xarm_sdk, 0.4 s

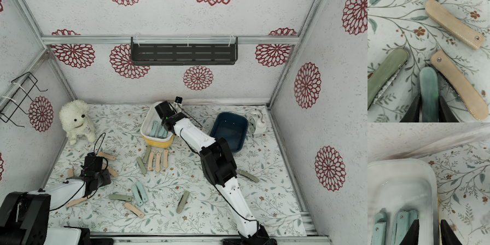R 548 -18 108, 73 -8 -68, -23 -96 -14, 31. L 284 317 14, 52 18 -84, 32 -95 0, 22. Camera -130 -62 893, 64 0 -77, 0 -100 0
right.set_servo_cartesian([547.8, -18.2, 108.2, -168.6, -45.8, -21.9])
right.set_gripper_position(277)
left.set_servo_cartesian([283.7, 316.7, 14.0, -179.7, -33.1, 18.7])
left.set_gripper_position(199)

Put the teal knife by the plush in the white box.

right.set_servo_cartesian([543.2, -20.5, 133.9, -165.9, -46.5, -23.5])
right.set_gripper_position(287)
left.set_servo_cartesian([288.2, 307.8, 56.5, -179.8, -31.8, 16.8])
left.set_gripper_position(0)
